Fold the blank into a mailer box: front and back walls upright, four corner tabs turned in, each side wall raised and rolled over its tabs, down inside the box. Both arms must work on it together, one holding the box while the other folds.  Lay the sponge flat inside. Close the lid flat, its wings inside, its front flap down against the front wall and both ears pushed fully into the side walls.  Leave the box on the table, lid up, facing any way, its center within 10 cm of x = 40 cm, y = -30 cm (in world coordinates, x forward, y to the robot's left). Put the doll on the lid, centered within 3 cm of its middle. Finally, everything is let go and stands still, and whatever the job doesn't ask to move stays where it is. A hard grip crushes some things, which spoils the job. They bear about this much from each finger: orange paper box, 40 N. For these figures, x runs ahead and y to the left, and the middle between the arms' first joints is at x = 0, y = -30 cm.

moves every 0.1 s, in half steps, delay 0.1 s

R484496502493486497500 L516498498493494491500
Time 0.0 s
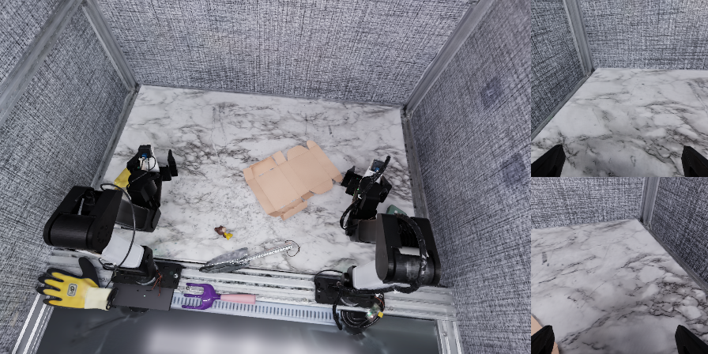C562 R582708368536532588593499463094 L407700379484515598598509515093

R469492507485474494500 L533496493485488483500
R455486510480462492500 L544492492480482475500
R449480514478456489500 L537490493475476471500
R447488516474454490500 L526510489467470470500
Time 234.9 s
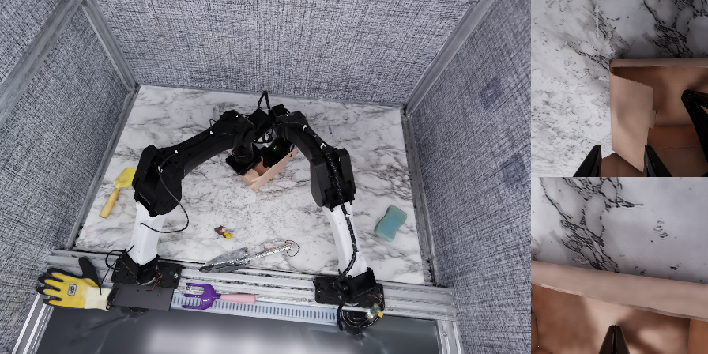C562 R497728383461592491567535565000 L482710368506600503574494567035

R548596470481502473500 L484502492495500507500
R548596470481502473500 L488502493498500506500
R548596470481502473500 L493502495
R547596469481502473500
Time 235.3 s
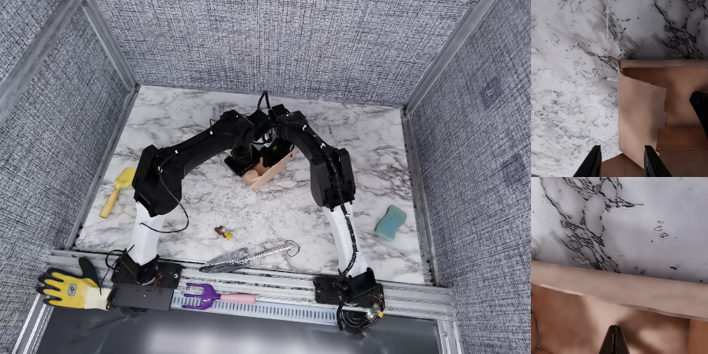C562 R497728383461592491567535565000 L480710367503600501574497567035

R547596469481502473500
R548596470481502473500
R548596470481502473500 L498508499500500500506
R548596470481502473500 L498514499498500499506
R548596470481502473500 L502518501500500500506
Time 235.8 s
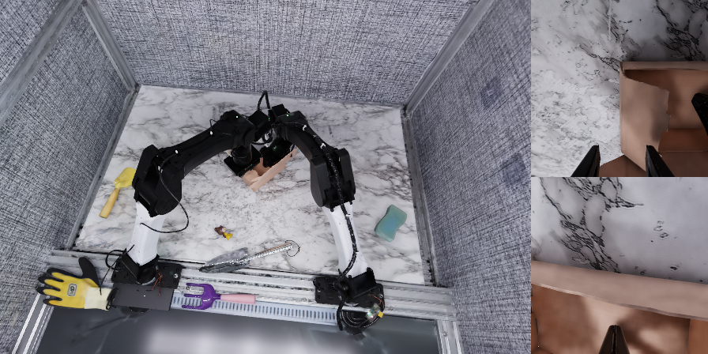C562 R497728383461592491567535565000 L480711367502600501574498567037

R547596469481502473500 L507520505
R547596469481502473500 L510522506
R548596470481502473500 L509524510
R548596470481502473500 L511526511
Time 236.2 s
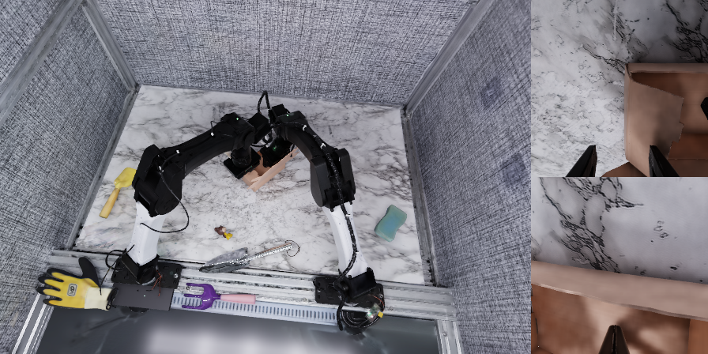C562 R497728383461592491567535565000 L479713366501600500574499567042

R548596470481502473500 L511528511
R547596469481502473500 L511528511
R548596470481502473500 L511528511
R548596470481502473500 L511528511
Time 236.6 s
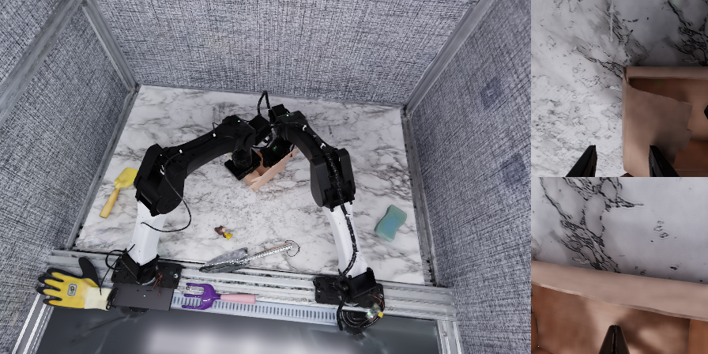C562 R497728383461592491567535565000 L479716366501600500574499567042

R548596470481502473500 L509528510
R547596469481502473500 L508528507
R547596469481502473500 L508528507
R548596470481502473500 L506522507
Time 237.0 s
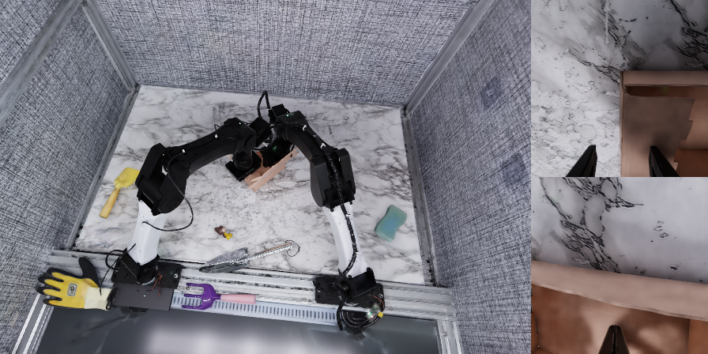C562 R497728383461592491567535565000 L480719367501600500574499567042

R548596470481502473500 L506522507
R548596470481502473500 L505524504
R548596470481502473500 L505522504
R548596470481502473500 L503522503
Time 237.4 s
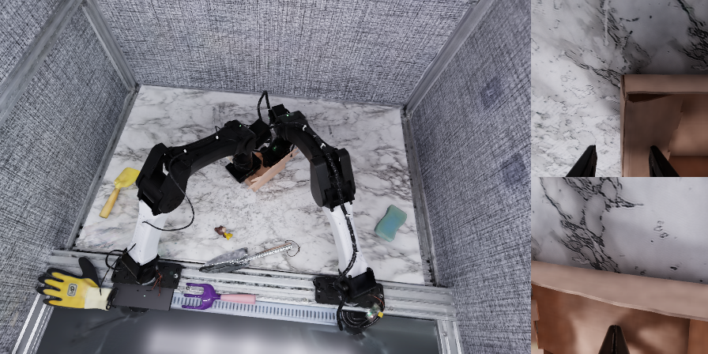C562 R497728383461592491567535565000 L480721367501600500574499567042

R547596469481502473500 L503520503
R547596469481502473500 L503518503
R548596470481502473500 L505512504
R548596470481502473500 L506506507
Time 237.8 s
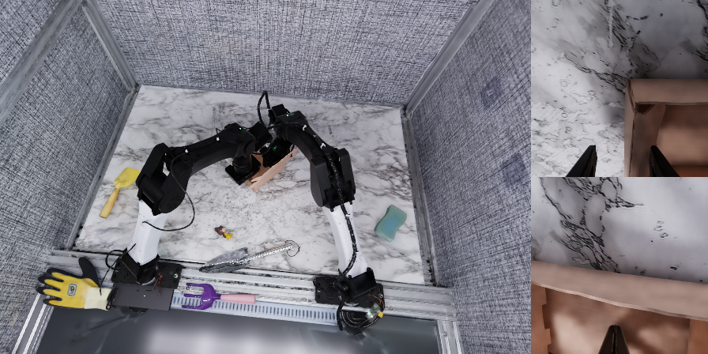C562 R497728383461592491567535565000 L479724366501600500574499567042

R548596470481502473500 L506506507
R547596469481502473500 L506506507
R547596469481502473500 L505504504
R548596470481502473500 L503504503
